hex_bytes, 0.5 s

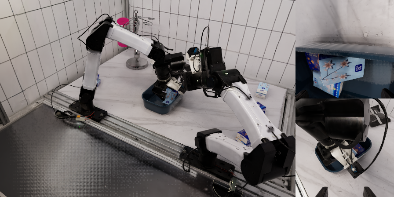R 161 466 759, -29 50 81, 94 0 33, 41. L 102 627 908, 23 94 26, -56 35 -75, 89. Camera 718, 0 59 81, 100 -1 0

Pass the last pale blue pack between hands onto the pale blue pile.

8008008008008008008898147F497E8047F97DE000
